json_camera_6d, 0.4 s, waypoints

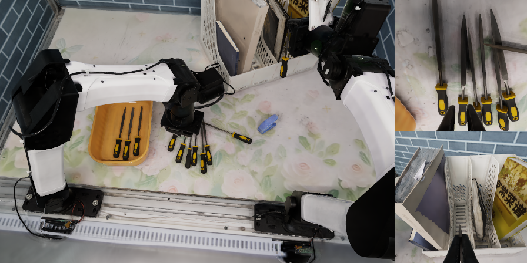R 227 -255 602, -30 -64 71, 95 -29 14, 4. L -41 4 731, -2 44 90, 97 23 -9, 17. Camera 710, 0 -43 -90
{"right": {"position": [0.227, -0.255, 0.602], "rotation": [-0.112, -0.712, -0.694, 0.948, -0.285, 0.139], "gripper": 0.004}, "left": {"position": [-0.041, 0.004, 0.731], "rotation": [0.243, -0.867, 0.435, 0.970, 0.225, -0.094], "gripper": 0.017}}

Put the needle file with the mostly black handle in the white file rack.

{"right": {"position": [0.211, -0.317, 0.607], "rotation": [0.014, -0.438, -0.899, 0.930, -0.324, 0.173], "gripper": 0.000}, "left": {"position": [-0.041, 0.006, 0.737], "rotation": [0.260, -0.848, 0.462, 0.965, 0.236, -0.112], "gripper": 0.017}}
